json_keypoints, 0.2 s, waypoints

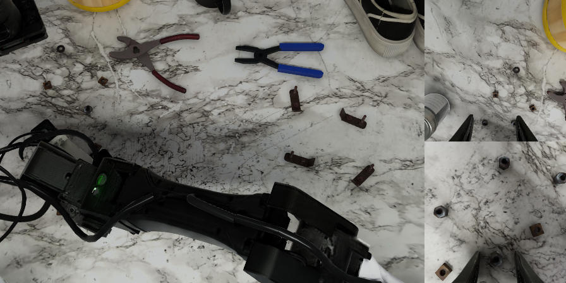R 245 231 17, 39 35 -85, 67 -74 0, 38. L 438 327 118, 21 10 -97, 42 -91 0, 47. Camera -1 9 858, 35 2 -94, 1 -100 -1
{"right": {"points": [198.5, 188.9, 119.2, 225.3, 252.4, 16.7, 264.6, 209.3, 16.9]}, "left": {"points": [413.6, 315.8, 234.7, 452.2, 297.0, 117.8, 424.5, 357.7, 117.9]}}

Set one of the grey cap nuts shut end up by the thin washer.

{"right": {"points": [198.5, 188.9, 119.2, 238.2, 238.2, 16.7, 251.7, 223.4, 16.8]}, "left": {"points": [413.6, 315.8, 234.7, 452.1, 297.5, 117.8, 424.8, 357.2, 117.9]}}
